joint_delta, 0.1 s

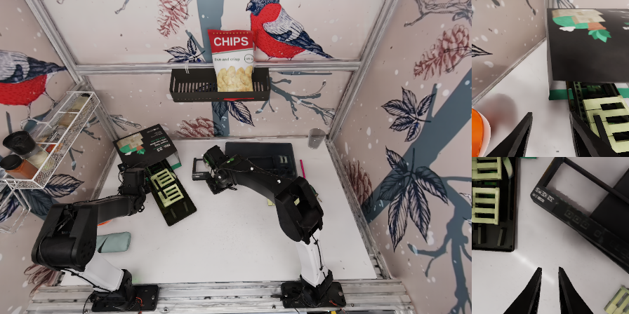R joints 42 116 95 -44 1 6, 371 16 107, 33 26 -91, 57 -82 -3, 22. L joints -2 93 40 12 -27 -22, 398 367 80, 68 44 -59, 54 -84 -1, 50. Camera -131 -52 874, 65 -1 -76, -2 -100 0

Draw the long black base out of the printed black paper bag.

R538575614437535547499 L500500500500500500501
